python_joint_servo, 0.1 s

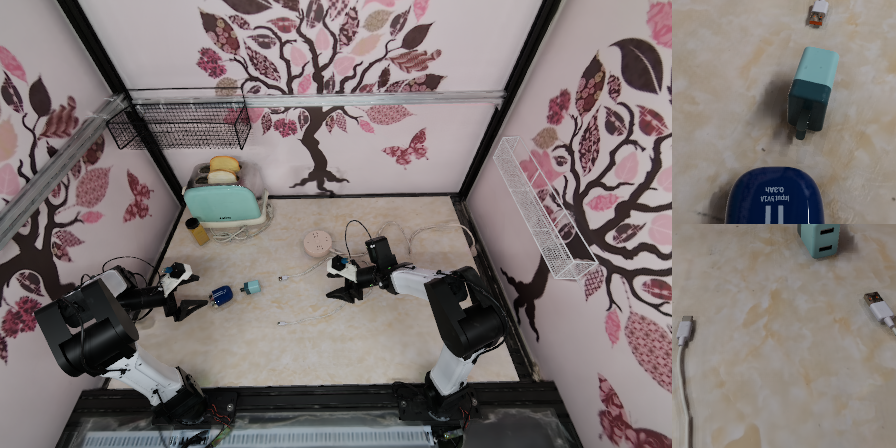R joints 22 99 47 1 -55 -43, 292 -38 96, 4 90 -44, 100 -5 -1, 59. L joints 39 98 56 -60 57 104, 280 347 100, 43 -72 -54, -86 -51 0, 88. Camera -123 -56 869, 64 0 -77, -2 -100 -1
right.servo_j([0.383, 1.721, 0.827, 0.021, -0.960, -0.759])
right.gripper.move(0.059)
left.servo_j([0.677, 1.716, 0.985, -1.048, 0.999, 1.816])
left.gripper.move(0.088)

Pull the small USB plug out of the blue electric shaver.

right.servo_j([0.379, 1.708, 0.839, -0.001, -0.984, -0.781])
right.gripper.move(0.060)
